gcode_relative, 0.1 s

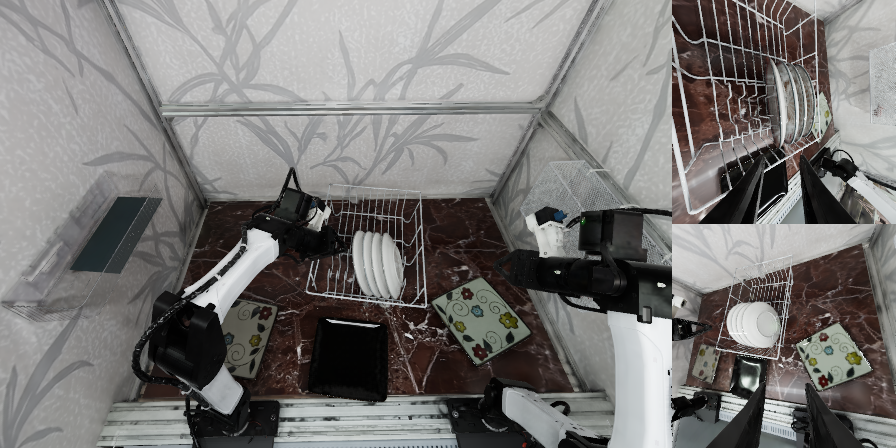R 207 -282 350, 60 25 -76, 0 -95 -32, 40. L 345 58 224, 24 -67 -70, -21 -74 64, 35. Camera -114 66 876, 64 -1 -77, -1 -100 0

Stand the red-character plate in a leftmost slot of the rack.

T1 G91 G1 X0.0 Y0.0 Z0.0 A0.0 B0.0 C0.0 S40.4
T2 G91 G1 X0.0 Y0.0 Z0.0 A-0.1 B0.0 C0.3 S35.9
